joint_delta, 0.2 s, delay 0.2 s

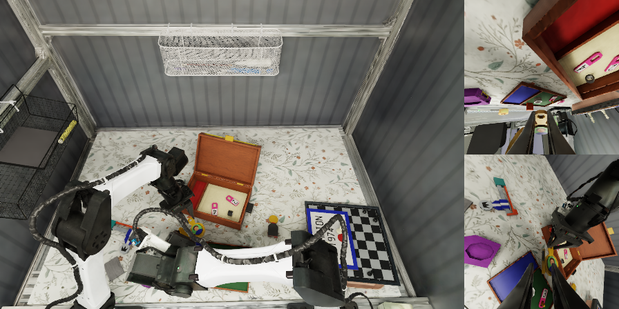R joints 83 107 83 -38 47 9, 171 112 163, 76 24 -61, 62 -56 56, 29. L joints -26 112 86 -71 28 -58, 270 86 88, -30 -37 -88, 57 -81 14, 19. Camera -122 -49 882, 63 -1 -77, -2 -100 0

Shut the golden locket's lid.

R496511490504511501499 L500500500501500500481
